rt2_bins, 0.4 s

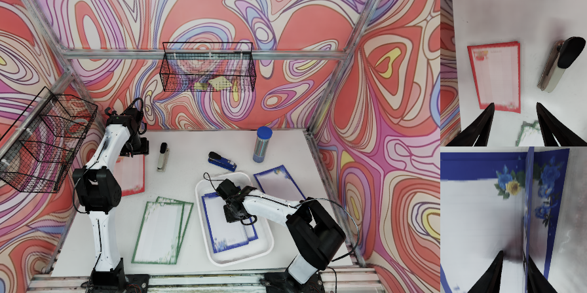R 242 -114 21, 20 3 -98, 22 -97 2, 33. L 482 317 131, 20 18 -96, 18 -97 -14, 66. Camera -99 -41 883, 64 -1 -77, -1 -100 0

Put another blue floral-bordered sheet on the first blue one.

0 129 120 131 125 128 128 255 128 128 128 128 128 128 69
